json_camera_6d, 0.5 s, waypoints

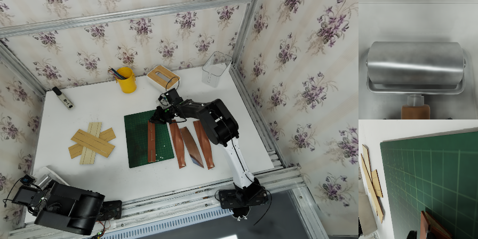R -141 8 986, -82 35 46, 57 35 74, 7. L -555 305 824, -52 8 85, 56 -72 41, 44. Camera 877, -1 -51 -86
{"right": {"position": [-0.141, 0.008, 0.986], "rotation": [-0.096, -0.871, 0.483, 0.571, 0.349, 0.743], "gripper": 0.007}, "left": {"position": [-0.555, 0.305, 0.824], "rotation": [-0.646, -0.688, -0.330, 0.558, -0.721, 0.412], "gripper": 0.044}}

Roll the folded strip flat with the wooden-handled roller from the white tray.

{"right": {"position": [-0.132, 0.024, 0.998], "rotation": [-0.078, -0.850, 0.522, 0.614, 0.371, 0.696], "gripper": 0.007}, "left": {"position": [-0.563, 0.301, 0.825], "rotation": [-0.623, -0.695, -0.359, 0.558, -0.717, 0.419], "gripper": 0.044}}
